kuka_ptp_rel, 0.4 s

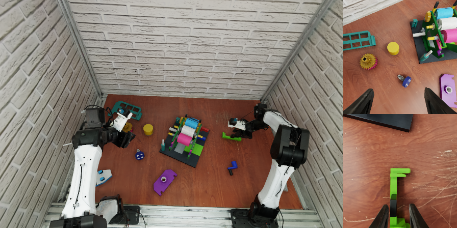R joints -10 122 91 -55 -30 -91, 422 -298 55, 13 48 -87, 98 -17 5, 31. L joints 10 64 65 -56 27 33, 285 275 250, 57 -36 -73, -53 -85 1, 72. Camera -111 93 905, 61 -2 -79, 2 -100 4

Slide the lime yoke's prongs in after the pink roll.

R: PTP_REL {A1 0.02, A2 0.15, A3 0.01, A4 0.01, A5 -0.03, A6 0.28}
R: GRIP(31.7)
L: PTP_REL {A1 0.00, A2 0.00, A3 0.00, A4 0.20, A5 0.00, A6 0.00}
L: GRIP(72.1)
